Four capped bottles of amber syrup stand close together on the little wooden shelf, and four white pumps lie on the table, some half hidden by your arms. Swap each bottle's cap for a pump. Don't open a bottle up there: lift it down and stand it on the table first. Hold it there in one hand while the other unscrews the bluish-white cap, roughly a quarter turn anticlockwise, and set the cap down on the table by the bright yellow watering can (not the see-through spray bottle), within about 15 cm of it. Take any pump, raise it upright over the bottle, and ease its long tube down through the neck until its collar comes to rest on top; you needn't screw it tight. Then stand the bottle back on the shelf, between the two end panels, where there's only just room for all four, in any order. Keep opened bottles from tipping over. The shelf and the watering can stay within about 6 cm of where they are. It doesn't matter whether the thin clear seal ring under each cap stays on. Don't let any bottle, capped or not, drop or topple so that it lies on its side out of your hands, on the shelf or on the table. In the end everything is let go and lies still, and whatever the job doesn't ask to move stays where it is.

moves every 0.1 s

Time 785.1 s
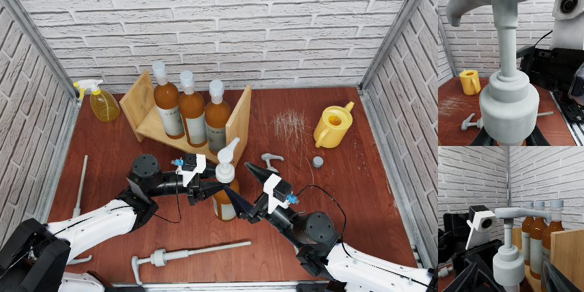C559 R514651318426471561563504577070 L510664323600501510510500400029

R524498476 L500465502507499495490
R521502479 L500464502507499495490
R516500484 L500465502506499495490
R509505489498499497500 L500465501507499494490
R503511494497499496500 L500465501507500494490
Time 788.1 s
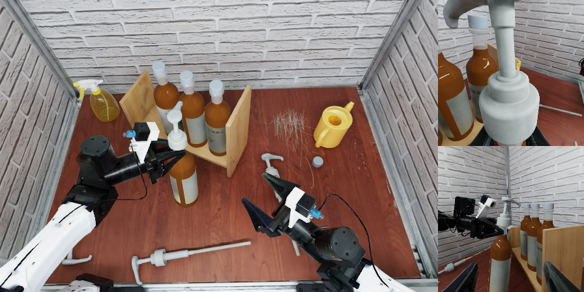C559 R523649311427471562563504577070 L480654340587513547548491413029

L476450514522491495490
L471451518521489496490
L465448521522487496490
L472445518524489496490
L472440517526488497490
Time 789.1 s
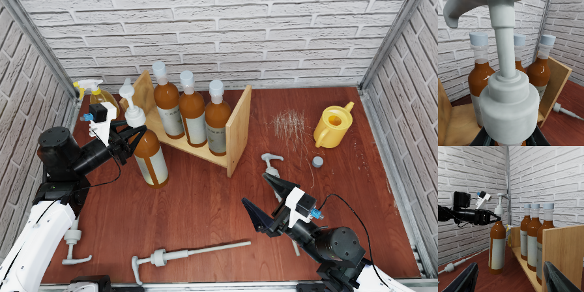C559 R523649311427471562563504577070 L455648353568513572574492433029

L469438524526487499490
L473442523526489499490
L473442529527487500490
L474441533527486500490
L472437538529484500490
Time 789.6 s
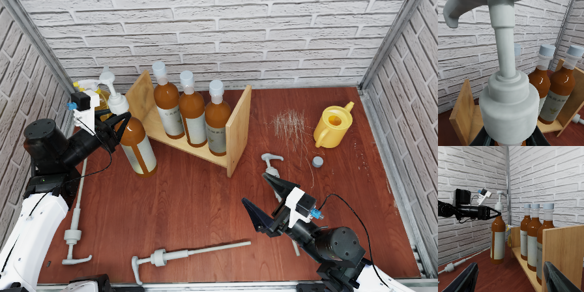C559 R523649311427471562563504577070 L445644361556512582583492445029

L478436529530487501490
L483434521531490501490
L490429525533491501490
L495429522533494501490
L497430518533496502490
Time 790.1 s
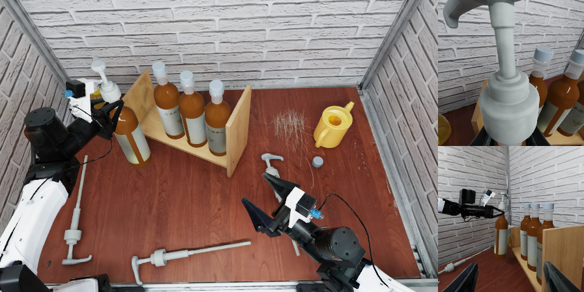C559 R523649311427471562563504577070 L439644370546514588589492455029

L498425522535494502490
L502425517534496502490
L502426515534497502490
L501427507534498502490
L501427507535498501490
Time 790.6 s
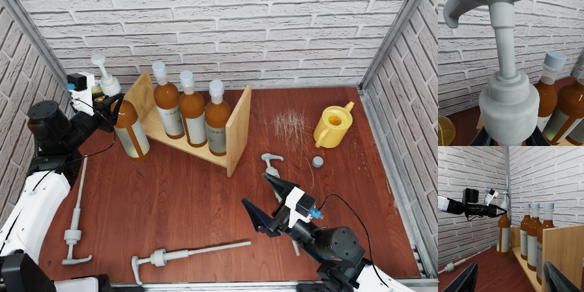C559 R523649311427471562563504577070 L438644374542514589591493458029

L502427507535498501490
L502426507535498501490
L502425505535499501490
L503423503535499501490
L503422503535500502490
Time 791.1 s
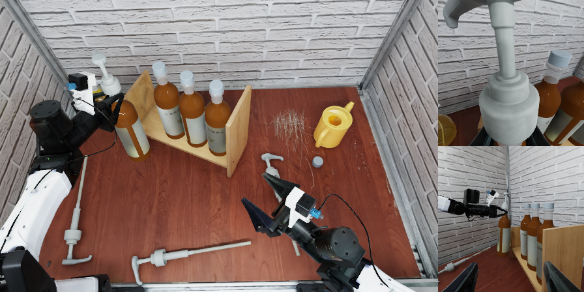C559 R523649311427471562563504577070 L438644375541515590591493460029

L503423502535500502490
L502425501535500502490
L507428512534499501490
L513432524533499501490
L517435533531499500490
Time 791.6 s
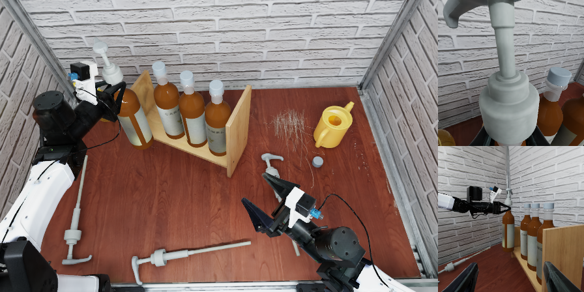C559 R523649311427471562563504577070 L441639381542509590591495459029

L518437535531499500490
L516437532530498499490
L514436530531497499490
L508443520531497499490
L503450511531497499490
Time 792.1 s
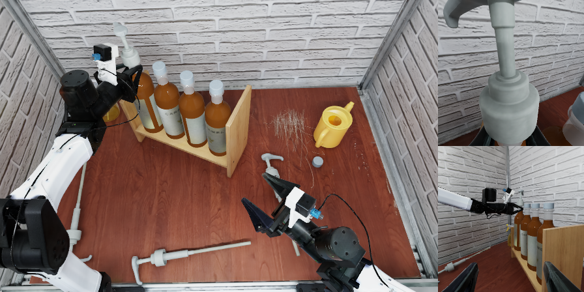C559 R523649311427471562563504577070 L448641397541509591591496459029

L501454501531498499490
L500456496530499499490
L499466496525499499490
L498478496520499499490
L498488498516499500490
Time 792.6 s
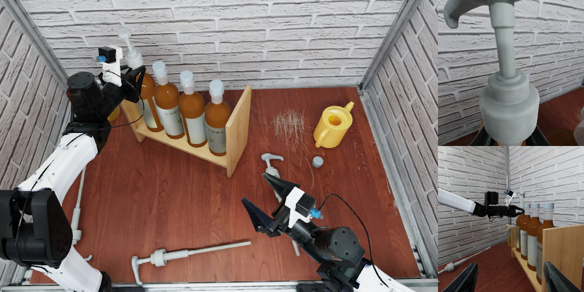C559 R523649311427471562563504577070 L449645399541508591591496459029

L498487498516499500490
L498493498513499500490
L498500499511499500490
L498505500509499500490
L498510500508499500490
L498513500507499501490
L498516500506499501490
L498519501505499501490
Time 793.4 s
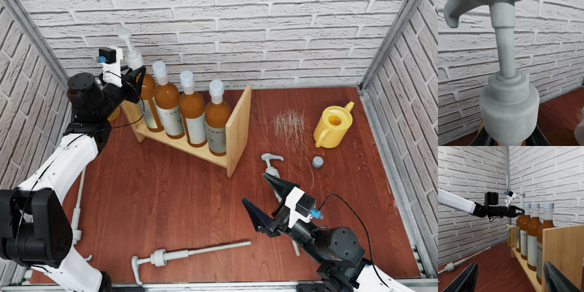C559 R523649311427471562563504577070 L449645399541507591591496459029

L498522501504499501490
L498525501503499501490
L498526501502499501490
L498526502
L498526502
L498526501
L498526502
L498526502
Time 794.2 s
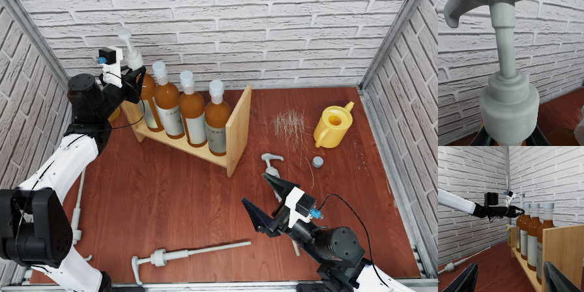C559 R523649311427471562563504577070 L449645399541506591591497459029

L498526502
L498525501
L498525501
L498524502495499501490
L498524502494499501490
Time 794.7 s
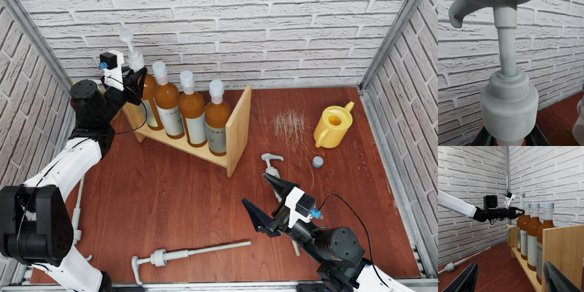C559 R523649311427471562563504577070 L450645398542499591591499458029

L498524502493499501490
L498523502492499502490
L498523502492499502490
L498523502492499502490
L498523502492499501490
L498522502492499501490
L498522502492499501490
L498522502492499501490
L498521502492499501490
L498509501496499501490
L498497500499499501490
L498498500499499501532
L498498500499499501532
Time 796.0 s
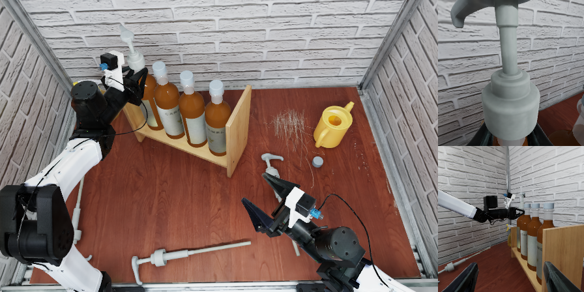C559 R523649311427471562563504577070 L449646398541500591591500459046

L498498500499499500526
L500491498
L502485496503502498500
L502484496503502498500
L500484492503502498500
L497484487503502498500
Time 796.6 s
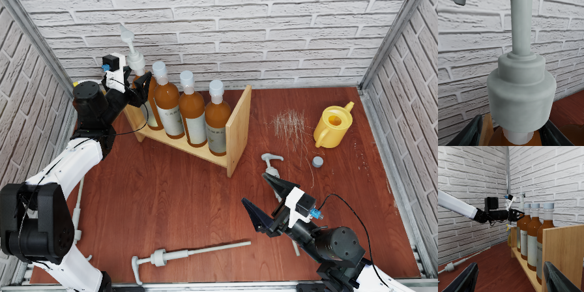C559 R523649311427471562563504577070 L448649399540503592592501460060

L492485474503502498500
L487485461503502498500
L486482453504502498500
L488479452505503498500
L491479456506503498500
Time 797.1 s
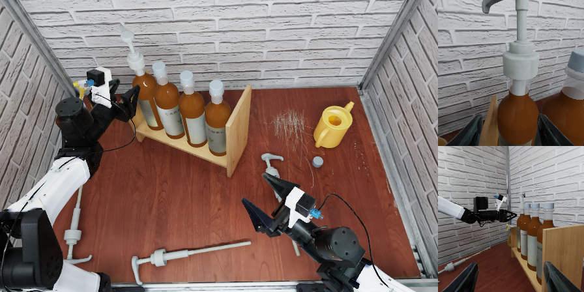C559 R523649311427471562563504577070 L441648385538504592592500462060

L511483464505504499500
L527487472503503499500
L536489477502503499500
L529491484
L521494488
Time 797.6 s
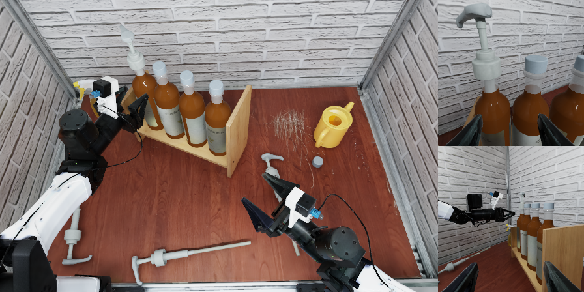C559 R523649311427471562563504577070 L450645376542501591591501458060

L516496491
L516497491
L518496490
L514494491
L512493492
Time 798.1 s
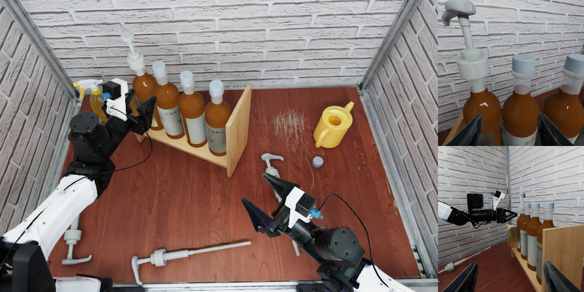C559 R523649311427471562563504577070 L455646375541502591591500459060

L508494493
L508494492
L509494492
L512493491
L511493492
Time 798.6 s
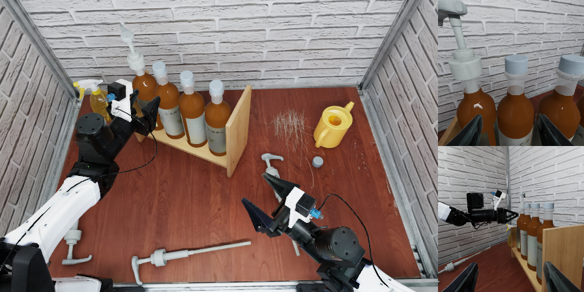C559 R523649311427471562563504577070 L458646374541502591591501459060

L507494493
L504494494
L504494494
L504494493
L504494493
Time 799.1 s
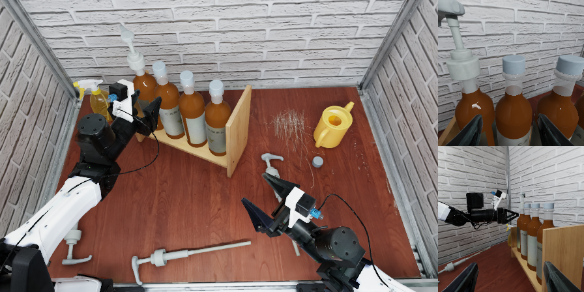C559 R523649311427471562563504577070 L459645374540502592592501460060

L504494494
L502496497
hold
hold
hold
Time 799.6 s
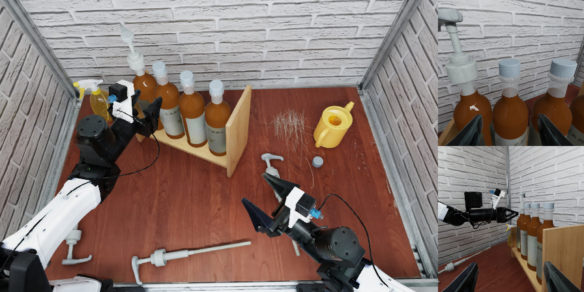C559 R523649311427471562563504577070 L460644372541501591591501459060

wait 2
L502500505
L505500510
L510500521
L514499532
L516495539
L515492540
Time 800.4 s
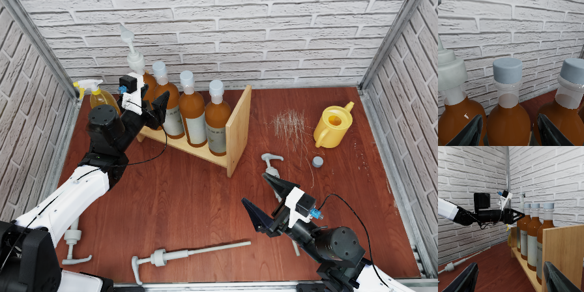C559 R523649311427471562563504577070 L464646381541503591591500459060

L512491532
L509491526
L505493516502499500492
L503493511502500500492
L502495507
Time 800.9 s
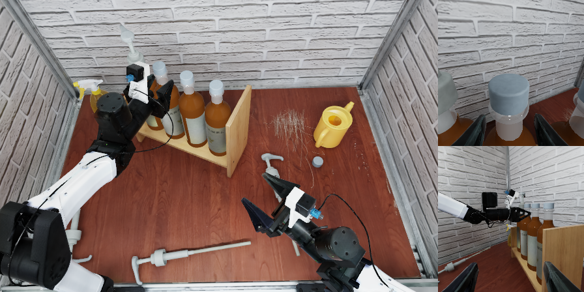C559 R523649311427471562563504577070 L466645387541502591591500459052

L502497507
L502497507
L502497506
L501498505501500501490
L501499503500500501490
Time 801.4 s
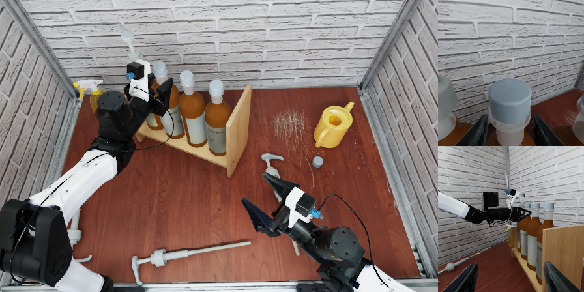C559 R523649311427471562563504577070 L467644389541501591591500459045

L501499502500500501494
hold
L500502500
L500503500
L500503500500500501460
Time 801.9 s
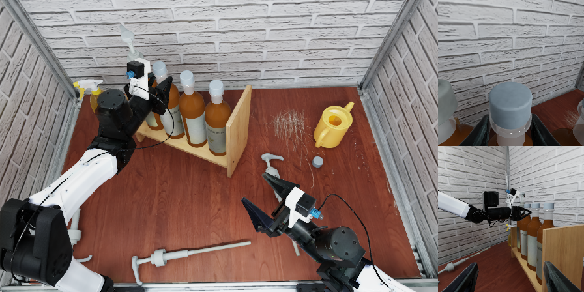C559 R523649311427471562563504577070 L467644389541501591591500459036

L500502500500500500460
L499502500500500500472
L499502500500500500471
L500501500500500500471
L499486499504500499490
L499471498508500498490
L499466498510500497490
L499451497514500496490
L498436495517500495490
L498437495518500495490
